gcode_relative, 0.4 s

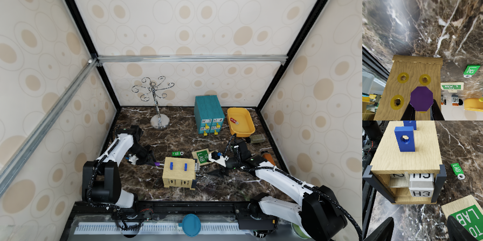R 182 -82 130, 5 84 -54, 100 -8 -3, 66. L 209 214 120, -12 -51 -85, 99 -8 -10, 17. Camera -137 68 883, 65 0 -76, 0 -100 1

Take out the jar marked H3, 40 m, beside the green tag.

T1 G91 G1 X-4.0 Y4.0 Z-9.4 A-0.5 B1.1 C-0.1 S65.7
T2 G91 G1 X0.0 Y0.0 Z0.0 A0.0 B0.0 C0.0 S0.0
